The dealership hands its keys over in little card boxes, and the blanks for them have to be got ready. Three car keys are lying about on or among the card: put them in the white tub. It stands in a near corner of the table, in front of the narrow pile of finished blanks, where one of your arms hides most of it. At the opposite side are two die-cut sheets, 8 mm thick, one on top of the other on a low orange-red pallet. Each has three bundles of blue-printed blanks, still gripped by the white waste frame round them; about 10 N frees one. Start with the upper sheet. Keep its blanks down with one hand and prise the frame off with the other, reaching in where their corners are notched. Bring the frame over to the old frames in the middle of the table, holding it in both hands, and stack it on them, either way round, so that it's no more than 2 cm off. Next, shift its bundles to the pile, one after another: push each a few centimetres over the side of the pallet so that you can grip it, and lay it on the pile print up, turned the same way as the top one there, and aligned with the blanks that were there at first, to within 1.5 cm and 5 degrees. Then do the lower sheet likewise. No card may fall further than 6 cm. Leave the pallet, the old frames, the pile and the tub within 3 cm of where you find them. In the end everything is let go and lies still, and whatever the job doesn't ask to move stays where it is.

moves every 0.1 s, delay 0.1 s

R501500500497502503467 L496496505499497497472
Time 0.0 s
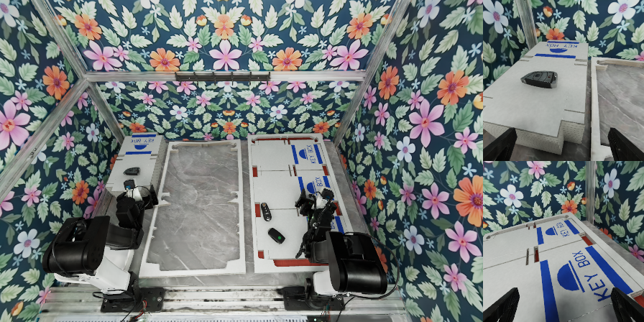C551 R575700367520518596596514478093 L394698378475525594597507523094

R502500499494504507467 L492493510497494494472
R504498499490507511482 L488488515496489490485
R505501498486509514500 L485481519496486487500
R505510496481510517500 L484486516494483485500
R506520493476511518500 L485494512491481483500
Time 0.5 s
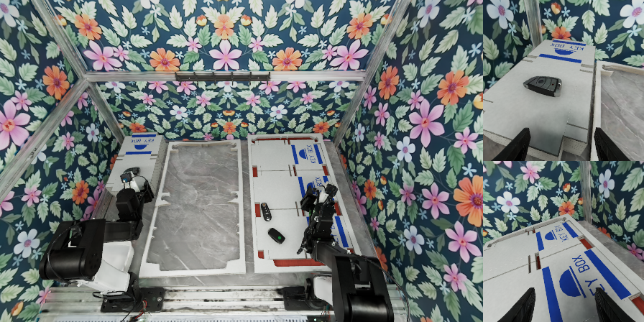C551 R576694368523525594593523471061 L390693384469531590594498533066

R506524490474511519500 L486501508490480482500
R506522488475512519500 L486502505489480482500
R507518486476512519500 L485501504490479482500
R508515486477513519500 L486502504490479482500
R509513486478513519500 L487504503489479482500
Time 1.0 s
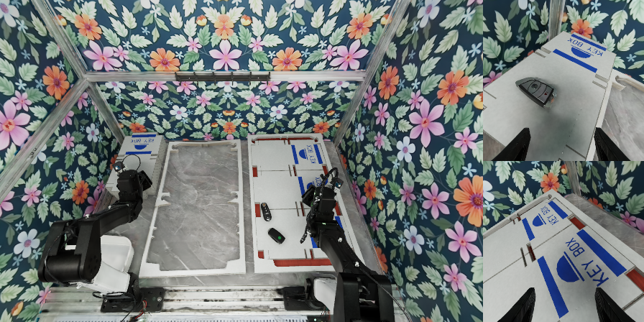C551 R576696367524550583584532456061 L385692389461545580585484551066

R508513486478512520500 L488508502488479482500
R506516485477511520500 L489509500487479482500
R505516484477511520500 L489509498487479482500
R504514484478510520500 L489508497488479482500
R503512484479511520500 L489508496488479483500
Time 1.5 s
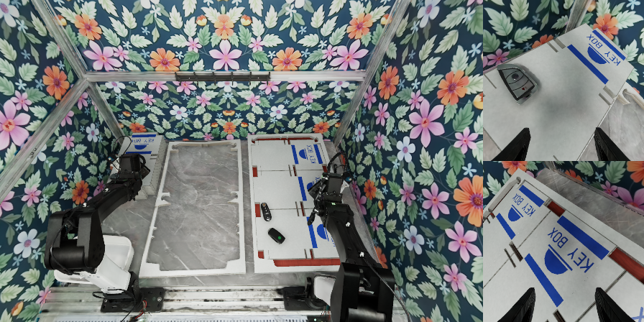C551 R580697364522574564567536435061 L382692393457564564565472571066

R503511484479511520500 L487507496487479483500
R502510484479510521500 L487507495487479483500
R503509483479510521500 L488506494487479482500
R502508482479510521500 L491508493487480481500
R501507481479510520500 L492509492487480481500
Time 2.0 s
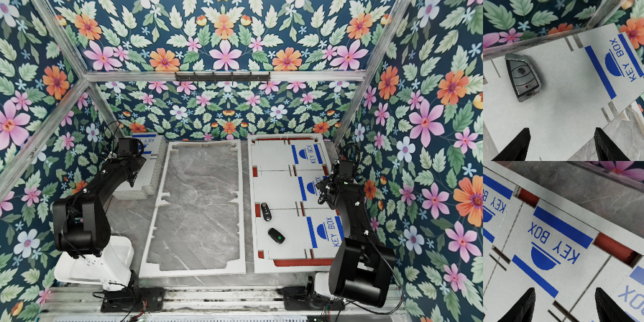C551 R584697363511589544549534420061 L378692396459578547540469586066

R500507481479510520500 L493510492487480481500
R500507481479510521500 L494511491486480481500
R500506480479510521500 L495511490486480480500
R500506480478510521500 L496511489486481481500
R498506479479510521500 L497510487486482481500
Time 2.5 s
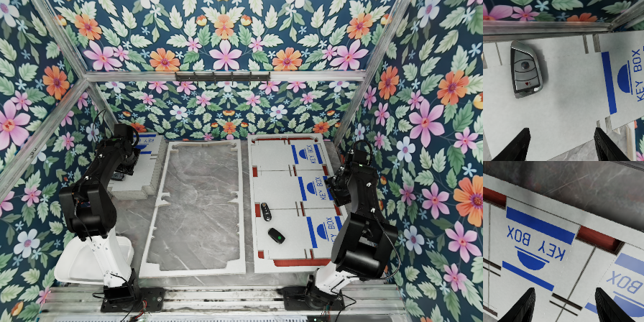C551 R588697361495597525532525409061 L375694399469590532513471595066

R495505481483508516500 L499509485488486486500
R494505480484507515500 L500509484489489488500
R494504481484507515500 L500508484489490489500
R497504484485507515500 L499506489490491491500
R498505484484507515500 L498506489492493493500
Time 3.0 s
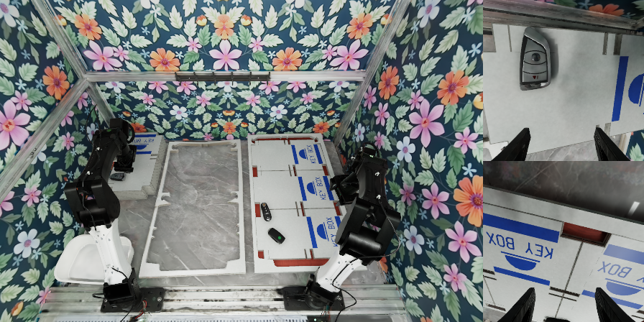C551 R590698359482598512521515403061 L374695399478595522497477597066

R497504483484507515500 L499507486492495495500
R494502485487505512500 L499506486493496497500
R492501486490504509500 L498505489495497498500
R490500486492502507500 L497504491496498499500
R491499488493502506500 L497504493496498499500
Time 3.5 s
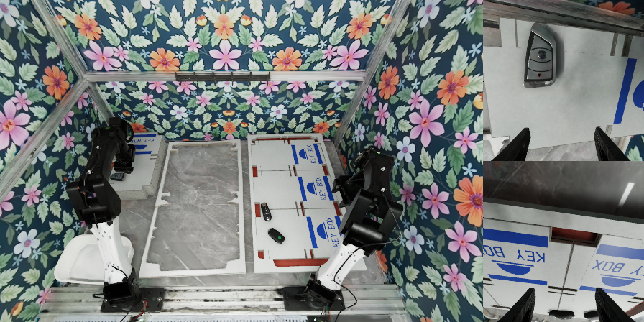C551 R591699358474597505515509402061 L375696397481596518494480598066

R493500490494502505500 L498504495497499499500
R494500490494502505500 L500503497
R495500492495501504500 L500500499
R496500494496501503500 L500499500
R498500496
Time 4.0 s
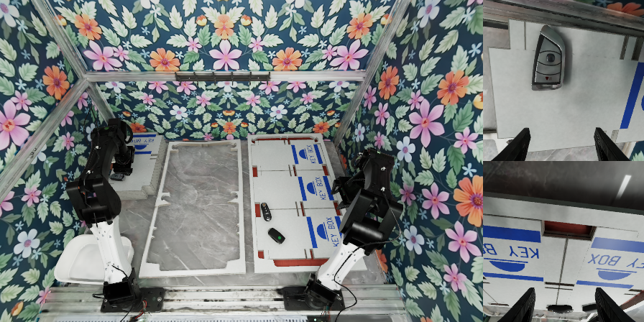C551 R589699356471596501514505401061 L374697395482597515492483598066

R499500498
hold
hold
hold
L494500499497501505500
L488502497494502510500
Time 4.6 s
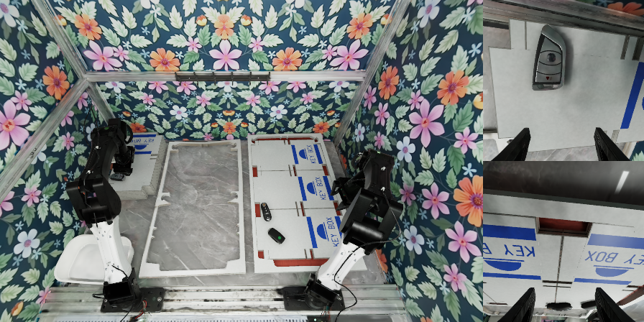C551 R589698355469595499513504401061 L374697395482597515492484598066

L480504494490504516500
L475507490486505521500
L473508488484506523500
L472507489484507524500
L475508490486506520500
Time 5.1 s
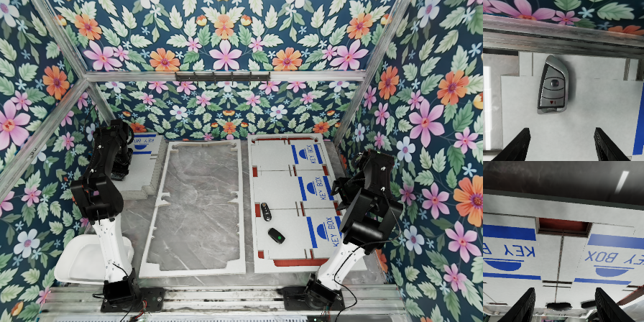C551 R589698355469595499513504401061 L366699393464593504497495600066

L479510493489506517500
L486507495492505512500
L490511497494504509500
L493512499496503506500
L494514499497503505500
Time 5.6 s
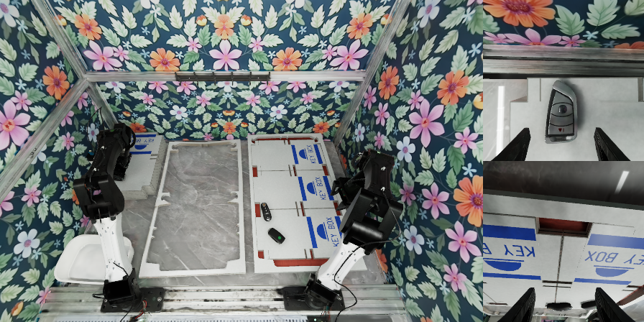C551 R589698355469595499513504401061 L361701392454589498501502600066

L495513500498502504500
L494511500498502504500
L493508501499502504500
L493509500499501504500
L492509498498501504500
